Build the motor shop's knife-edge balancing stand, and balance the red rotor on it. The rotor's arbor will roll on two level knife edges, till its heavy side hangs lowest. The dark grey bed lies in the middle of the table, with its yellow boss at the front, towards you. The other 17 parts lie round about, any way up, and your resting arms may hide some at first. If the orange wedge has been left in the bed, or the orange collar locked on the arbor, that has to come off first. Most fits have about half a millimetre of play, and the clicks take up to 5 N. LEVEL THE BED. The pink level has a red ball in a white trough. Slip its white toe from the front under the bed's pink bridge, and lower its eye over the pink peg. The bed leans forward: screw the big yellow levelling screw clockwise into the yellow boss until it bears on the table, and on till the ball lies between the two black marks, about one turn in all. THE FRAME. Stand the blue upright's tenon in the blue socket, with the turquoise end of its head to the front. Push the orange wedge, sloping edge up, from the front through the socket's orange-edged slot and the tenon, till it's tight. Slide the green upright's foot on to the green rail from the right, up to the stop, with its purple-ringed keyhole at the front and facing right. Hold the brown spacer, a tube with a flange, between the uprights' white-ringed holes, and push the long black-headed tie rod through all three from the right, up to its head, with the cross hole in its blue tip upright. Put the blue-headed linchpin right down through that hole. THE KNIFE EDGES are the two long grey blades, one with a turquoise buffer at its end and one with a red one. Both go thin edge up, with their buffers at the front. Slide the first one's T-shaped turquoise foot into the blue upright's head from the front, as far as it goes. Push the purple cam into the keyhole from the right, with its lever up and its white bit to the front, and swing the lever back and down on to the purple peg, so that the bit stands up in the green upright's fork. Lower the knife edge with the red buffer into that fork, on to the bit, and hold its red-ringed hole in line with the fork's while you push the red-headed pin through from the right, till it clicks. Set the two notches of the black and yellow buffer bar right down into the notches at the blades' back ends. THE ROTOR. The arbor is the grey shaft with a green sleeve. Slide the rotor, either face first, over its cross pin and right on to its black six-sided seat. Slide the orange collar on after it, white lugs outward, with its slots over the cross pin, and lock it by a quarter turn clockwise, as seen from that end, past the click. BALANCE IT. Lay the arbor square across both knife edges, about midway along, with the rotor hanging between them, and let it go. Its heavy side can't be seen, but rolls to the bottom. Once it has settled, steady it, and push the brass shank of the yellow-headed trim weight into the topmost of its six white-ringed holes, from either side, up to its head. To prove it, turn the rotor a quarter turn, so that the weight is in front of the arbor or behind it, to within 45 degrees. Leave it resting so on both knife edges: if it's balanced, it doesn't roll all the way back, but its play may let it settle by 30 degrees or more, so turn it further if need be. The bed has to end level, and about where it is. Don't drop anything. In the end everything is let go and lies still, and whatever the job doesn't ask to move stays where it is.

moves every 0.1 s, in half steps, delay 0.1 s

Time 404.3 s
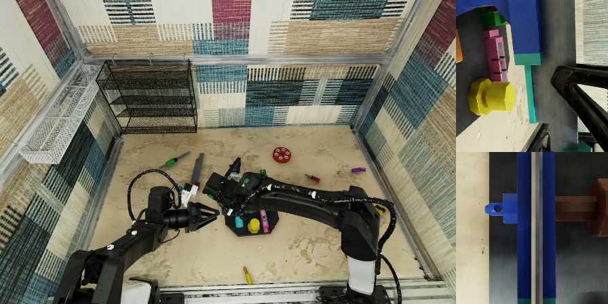C549 R506685356499588548600498507005 L489686346593529524531405494033

R502498494
R502498494
R502498494
R502498494
R502498494
R501498498
R502498504
R501498513
R500498520
R499498529
R499498529
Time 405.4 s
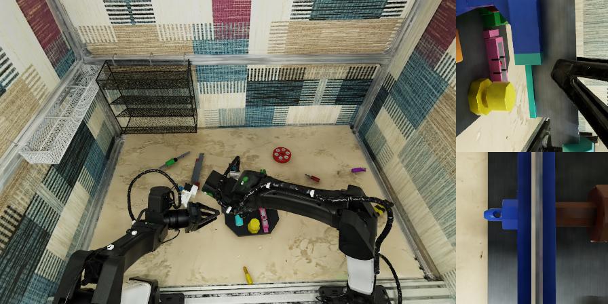C549 R506685358500588548600497507005 L489686346593529524531405494033

R499500529
R499500529
R499498529
R498500530
R498500530
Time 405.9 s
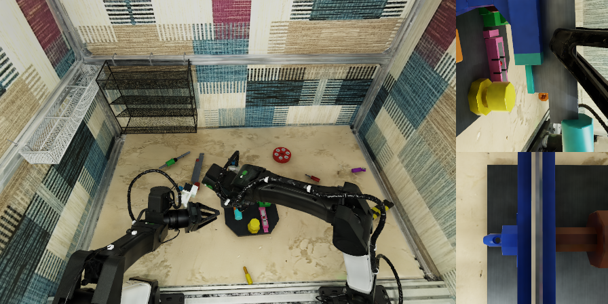C549 R505685363500588548600496507005 L489686346593529524531405494033

R499500529
R499498522
R500500520
R498498520
R499500522
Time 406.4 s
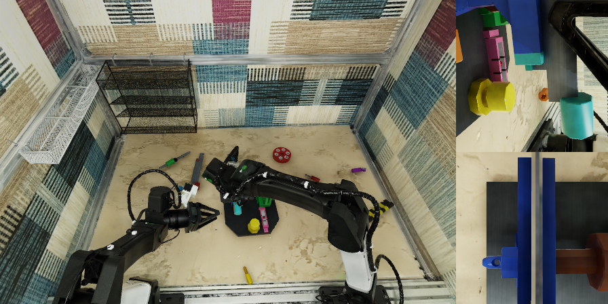C549 R505685367500588548600496507005 L489686346593529524531405494033

R499500522
R499500519
R499500514
R499500509
R500500507
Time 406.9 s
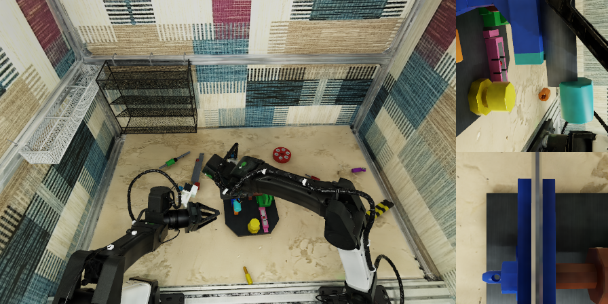C549 R505685369500588548600496507005 L489686346593529524531405494033

R500500507
R500500507
R499500509
R499498509
R500500507
R500500507
R500500507
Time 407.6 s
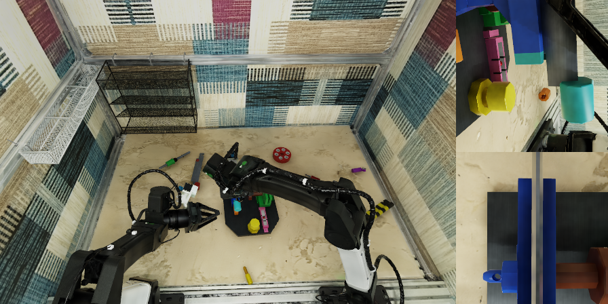C549 R505685369499588547600497508005 L489686346593529524531405494033

R500500507
R500500507
R500500507
R498500506
R498500506
R498500506
R498500506
R499500504502502501540
R500500500500500500540
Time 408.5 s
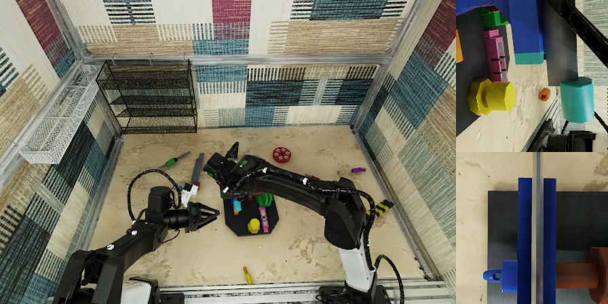C549 R505685370499588547600497508014 L489686346593529524531405494033

R500504490497500498529
R493512468494496495508
R490510459491494496500
R491506454489494495500
R493494445489492495500
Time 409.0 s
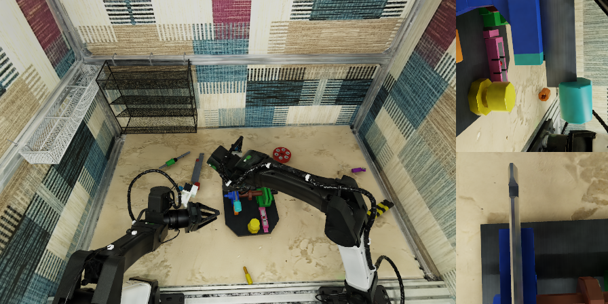C549 R507683376499586551600499504051 L489686346593529524531405494033

R494484437487494493500
R500468428487494491500
R502450425485494489500
R507430436487496491500
R511422447487500491500
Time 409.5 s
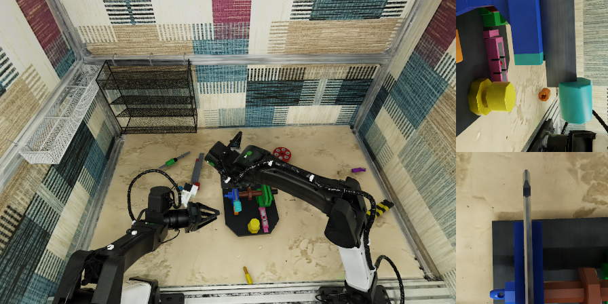C549 R505674374497586552600500505051 L489686346593529524531405494033

R531450478490510490500
R546488504491520489500
R577536531489532485500
R598556559488544486500
R609560564491548489500
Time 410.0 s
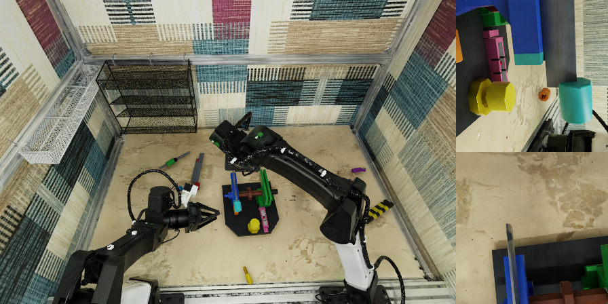C549 R512661381501583556600503493051 L489686346593529524531405494033

R609562561493548490500
R605564549494546491500
R602564546496544492500
R607564540496544495500
R610562540496544495500
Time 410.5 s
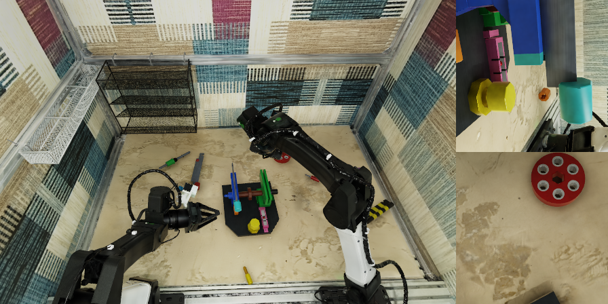C549 R538667400523581554591501459051 L489686346593529524531405494033

R613562532498544496500
R615560526499544494500
R616562517499544494500
R615556514499542494500
R613560510501542496500
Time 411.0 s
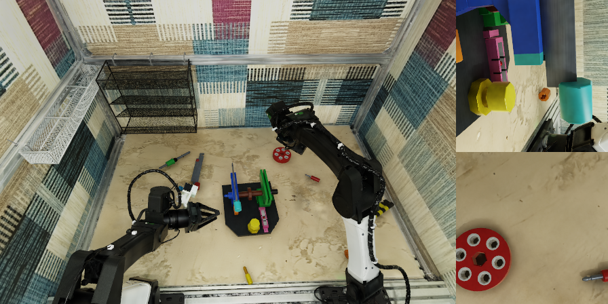C549 R567674411542577548573502432051 L489686346593529524531405494033

R613566507501542496500
R610580498500540497500
R605590494500540497500
R602598485498538496500
R598602480496536495500
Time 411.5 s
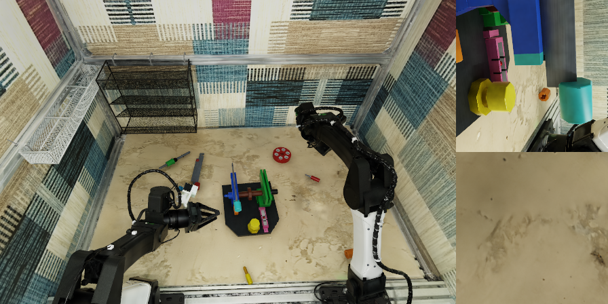C549 R597683416557573537549506413051 L489686346593529524531405494033

R592602468494534495500
R585598460492532497500
R566586456491526499500
R550578455491522499500
R525564459490514500500
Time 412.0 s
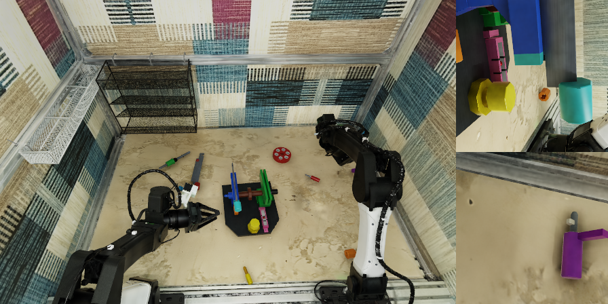C549 R621697412567570522527505404051 L489686346593529524531405494033

R508556461487508501500
R492546467486504502500
R483542468486502502500
R477538471486500502500
R474538471485498504500
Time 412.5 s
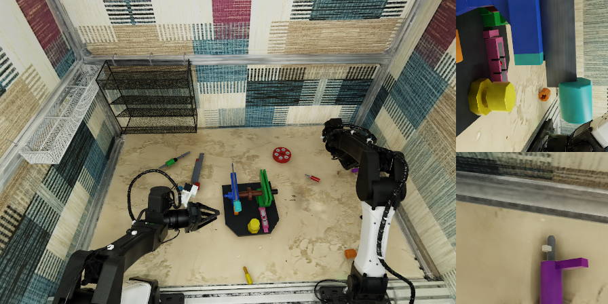C549 R628700410569569519520506402051 L489686346593529524531405494033

R472536470483498503500
R472536470483498503500
R472536470483498503500
R472536470483498503500
R477534471485498504500
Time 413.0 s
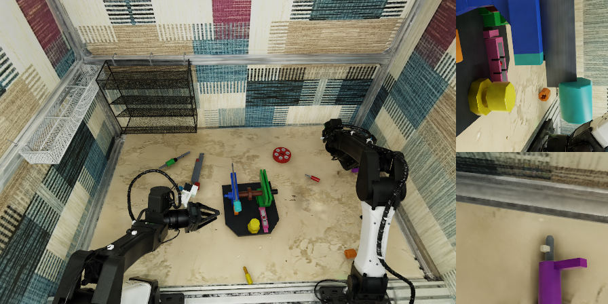C549 R628701409570569518520506402051 L489686346593529524531405494033

R478524479488498503500
R481510489493498503500
R487502498
R494498501
hold
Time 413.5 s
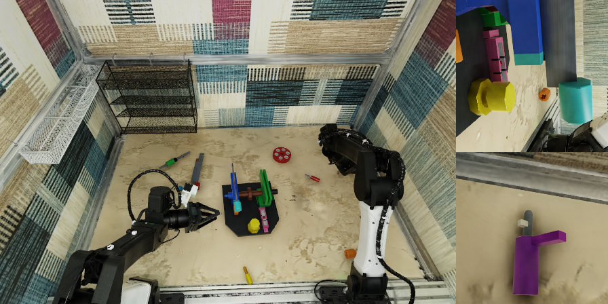C549 R625705406569571514520499402051 L489686346593529524531405494033

hold
R499498504
R499498504
R499498504
R500498503
R499498504
R499498504
R500498503
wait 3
R500490503502502494500
R498482503502502487500
R494488508505506472500
R491500506506508457500
